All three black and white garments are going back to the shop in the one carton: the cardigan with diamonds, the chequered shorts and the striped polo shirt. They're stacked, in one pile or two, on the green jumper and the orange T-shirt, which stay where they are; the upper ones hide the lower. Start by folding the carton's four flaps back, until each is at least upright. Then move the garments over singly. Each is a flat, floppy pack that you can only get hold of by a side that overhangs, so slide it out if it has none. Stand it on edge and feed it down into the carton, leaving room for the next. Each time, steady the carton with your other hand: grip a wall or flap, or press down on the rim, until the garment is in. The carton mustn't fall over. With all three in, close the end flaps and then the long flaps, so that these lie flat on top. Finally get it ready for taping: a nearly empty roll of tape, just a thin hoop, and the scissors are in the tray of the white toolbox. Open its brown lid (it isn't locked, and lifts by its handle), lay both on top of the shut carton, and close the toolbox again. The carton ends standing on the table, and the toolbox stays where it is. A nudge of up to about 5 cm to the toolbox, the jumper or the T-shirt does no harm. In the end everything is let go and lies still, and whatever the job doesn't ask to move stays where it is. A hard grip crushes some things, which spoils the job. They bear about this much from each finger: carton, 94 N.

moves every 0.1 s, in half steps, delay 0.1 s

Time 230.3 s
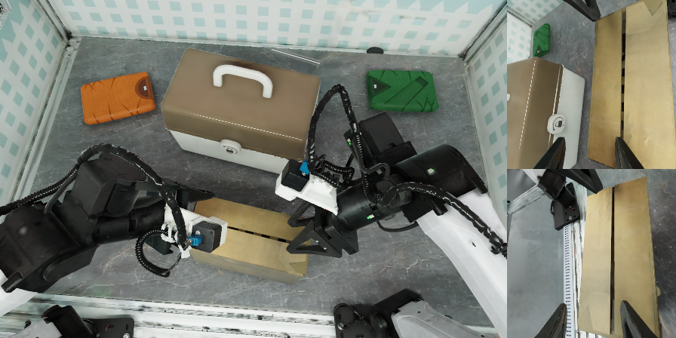C567 R519642281424559474511551585043 L482641291565568532484554418045

hold
hold
L500504502
L500504502
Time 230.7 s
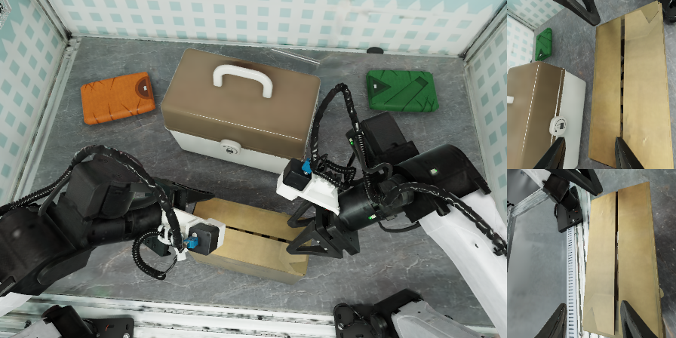C567 R519641280423558474510552585043 L482640290566567532484555418045

L500504502
L500504502
L500504502
L500504502
L500504502
L500504500
R516482518488522513500 L495488509475490475500
R532464532476542527500 L490472517452482447500
R552454565471568538500 L478468531438472431508
R558452580468580542500 L474466529437470427508
R544462576468576542500 L472460531441470428509
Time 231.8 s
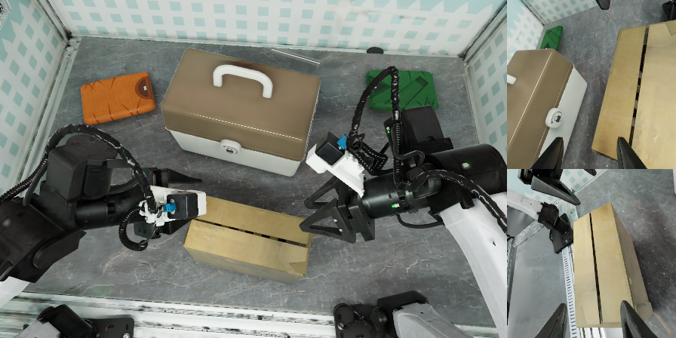C567 R526637290412548492526559576043 L477639296574560530507538408051

R527470574472570541500 L471456535443470428505
R505474565477558537500 L469456538443468426507
R495474568481554534500 L466456542445468426505
R490472577486556532500 L466460544447468426507
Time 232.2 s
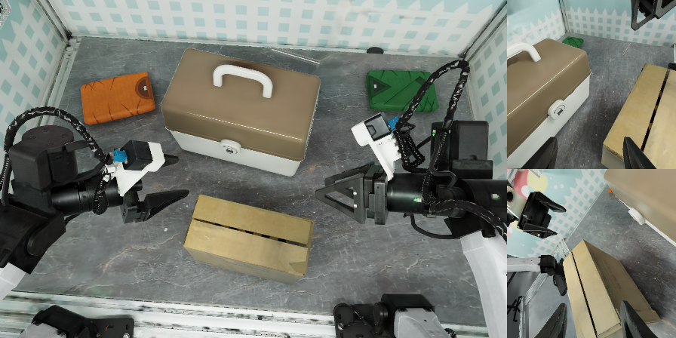C567 R531633300408532524540575552043 L468637305585540534538498408061

R486474587488562533500 L465458548449468427505
R485474599487574537500 L469464548449466427507
R487470611486584543500 L469468550449464427500
R482470619483592552500 L471478553449464427506
